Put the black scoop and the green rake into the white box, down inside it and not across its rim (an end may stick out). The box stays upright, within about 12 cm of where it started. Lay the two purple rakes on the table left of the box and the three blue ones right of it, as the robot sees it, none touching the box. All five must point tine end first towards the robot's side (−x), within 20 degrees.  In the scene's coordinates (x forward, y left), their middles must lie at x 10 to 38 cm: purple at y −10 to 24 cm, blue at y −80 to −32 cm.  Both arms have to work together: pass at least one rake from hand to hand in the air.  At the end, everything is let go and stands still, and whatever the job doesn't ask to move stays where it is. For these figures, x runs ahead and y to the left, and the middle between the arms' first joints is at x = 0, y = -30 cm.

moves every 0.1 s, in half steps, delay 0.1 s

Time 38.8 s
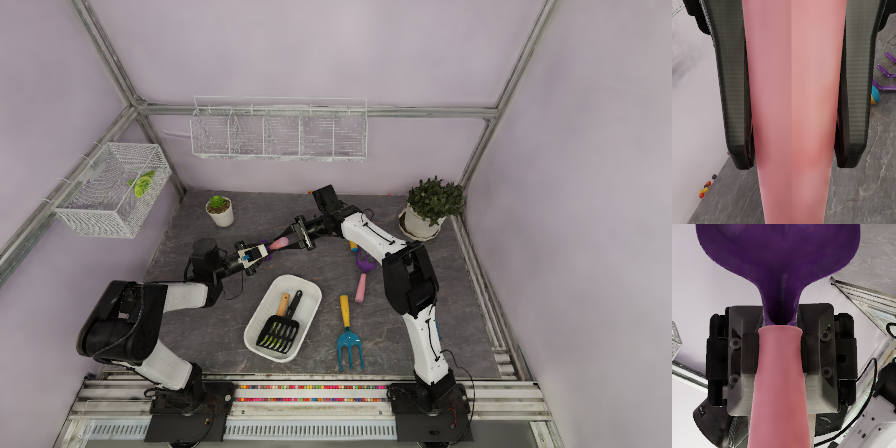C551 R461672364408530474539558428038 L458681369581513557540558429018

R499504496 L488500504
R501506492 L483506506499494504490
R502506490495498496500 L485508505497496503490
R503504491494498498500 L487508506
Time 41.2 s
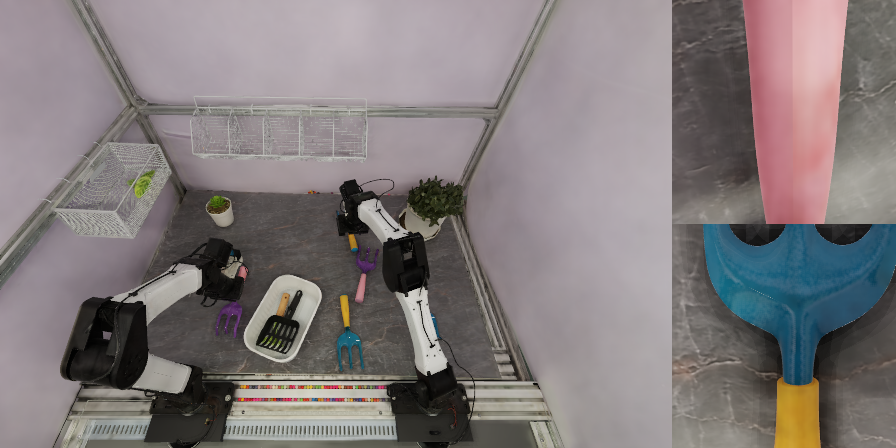C551 R517715409492595530599503517055 L427714344507598521599495491018

R515538512502500494500 L483548483491486512490
R512532507 L488534485493492508490
R515530501 L491530484493494508490
R513530498498502495500 L492530482493496508490
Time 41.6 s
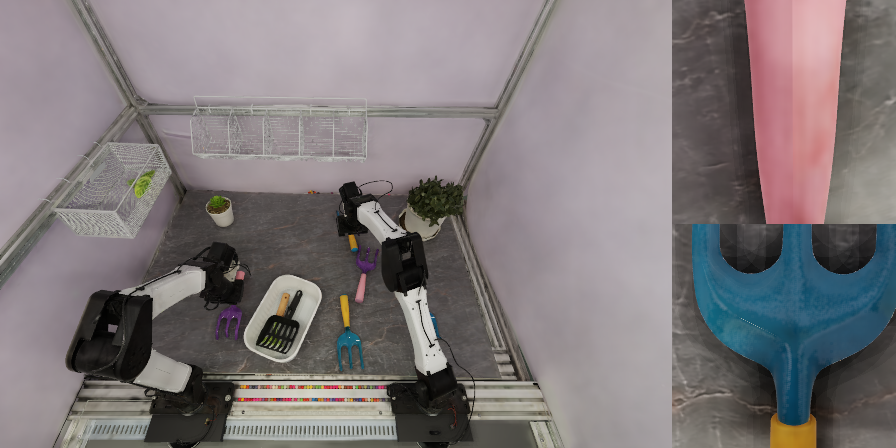C551 R517717411492594533598502518055 L425718344503598519600497498018

R514530497496502494500 L494528483493496508490
R517530495496502494500 L494528483492496505490
R515526495495500496500 L494524483492498505490
R512516496 L495518483492498504490
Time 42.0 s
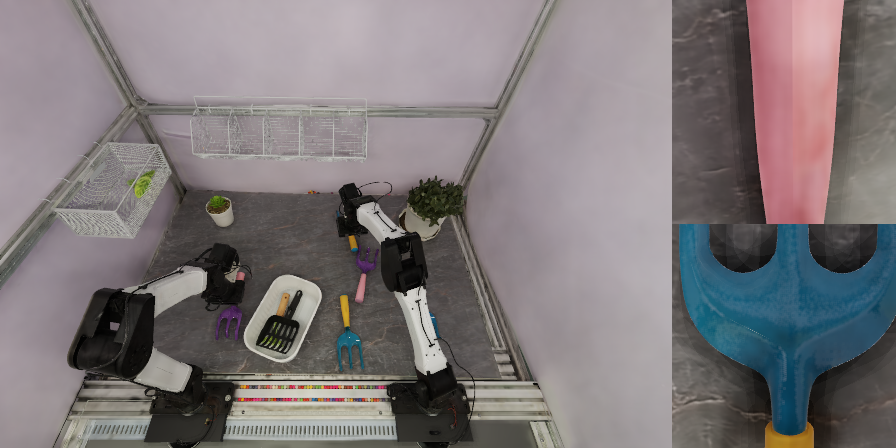C551 R518719411493594533598501518055 L425719343501598519600499499018

R508506501 L495514485495498502490
R504500501 L495512485493498502490
R501498503 L495512485493498502490
L495514485493498502490
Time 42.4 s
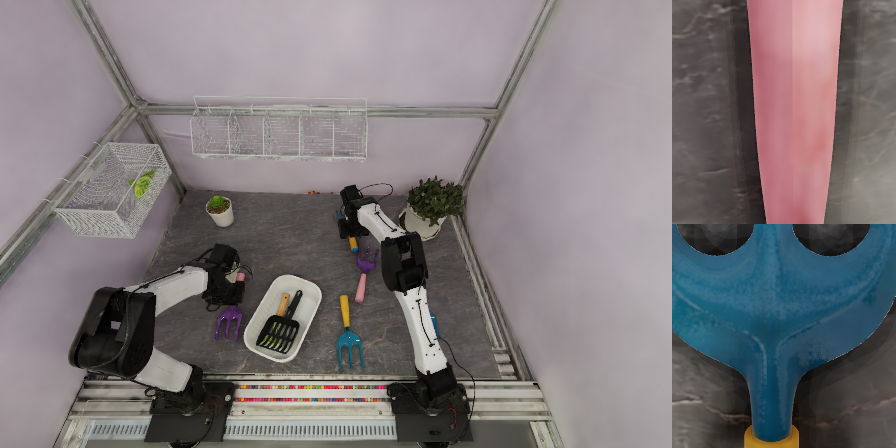C551 R519721411494595532598500517055 L424720343501598519600500500018

L495512485493498502490
L495514485493498502490
R498498499500500500460 L495512485493498502535
R498498499500500500460 L495514485493498502535
R498498499500500500462 L495512485493500502527
R498498499500500500479 L496500494
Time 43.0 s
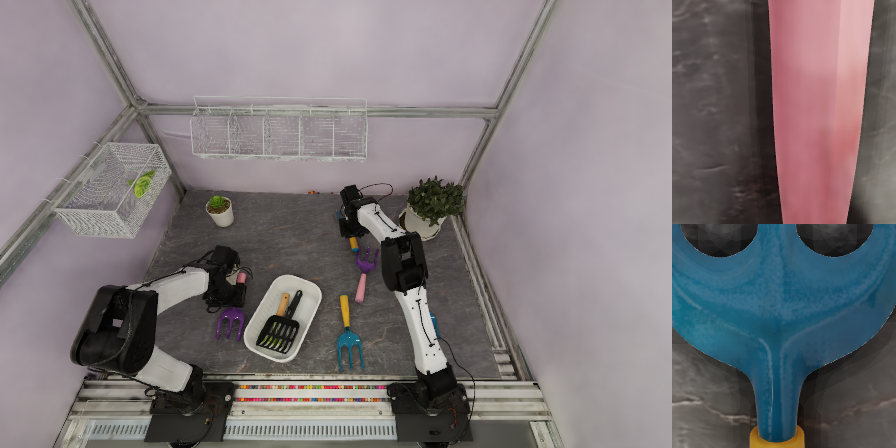C551 R519721411494595532598500518021 L424722342500599517600500500051

R498498499500500500480 L499496497
R498498499500500500480 L499496497
R501472498 L499480497
R501448496 L498464495
R529416472498490499490 L498436493
R555392454500482500490 L499408497
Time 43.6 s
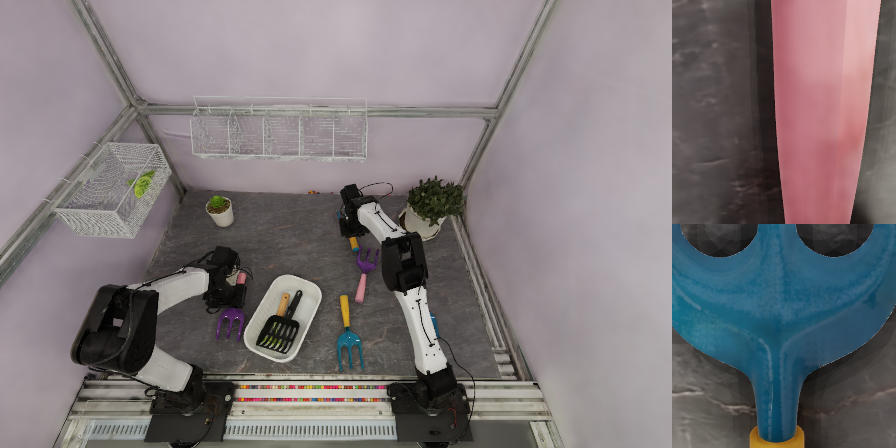C551 R519719410495595531598500518021 L424721341500599515600500500051

R598392419500468500490 L499392502
R625386403503458503490 L499394496
R633408397508450507490 L499414485
R627434404512446509490 L499428480
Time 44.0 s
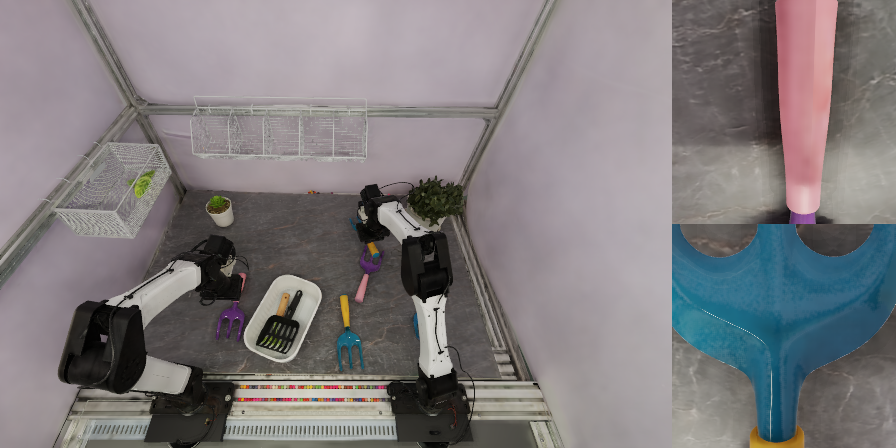C551 R537710396495597523596498529021 L424708343500598518600500500051

R620468405512440509490 L498450482
R619486407512436509490 L498464487
R626494424514430509490 L502472490
R635498441515424512490 L501474496
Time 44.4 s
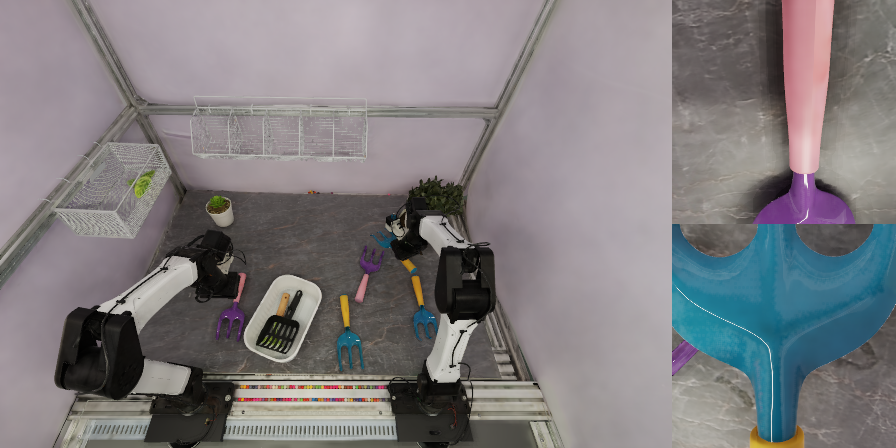C551 R562709378488598518587501549021 L424704340499599514600501501051

R633506468519418513490 L502474501
R626518480517414512490 L503472503
R584538490512424513490 L503476503
R547546500510438514490 L503484503
